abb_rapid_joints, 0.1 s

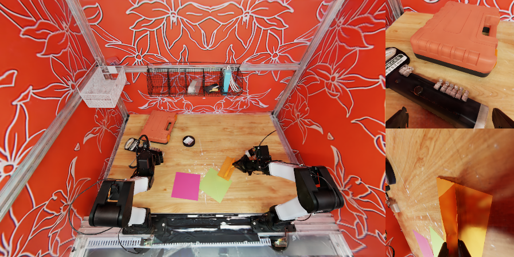R joints 6 88 31 -3 -36 50, 294 -173 39, 36 64 -68, -40 -55 -73, 8. L joints -4 81 17 37 -11 -6, 355 312 87, 89 13 -43, 15 -99 2, 87. Camera -126 73 873, 64 0 -77, -1 -100 -1
T_ROB_R: MoveAbsJ [6.1,87.8,31.0,-2.6,-36.2,50.3], vmax, fine, tool0;
T_ROB_R: g_MoveTo 8.2;
T_ROB_L: MoveAbsJ [-4.3,80.6,16.9,37.4,-10.7,-5.8], vmax, fine, tool0;
T_ROB_L: g_MoveTo 86.8;

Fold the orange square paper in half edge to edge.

T_ROB_R: MoveAbsJ [6.0,87.3,31.0,-0.7,-37.2,48.8], vmax, fine, tool0;
T_ROB_R: g_MoveTo 0.0;
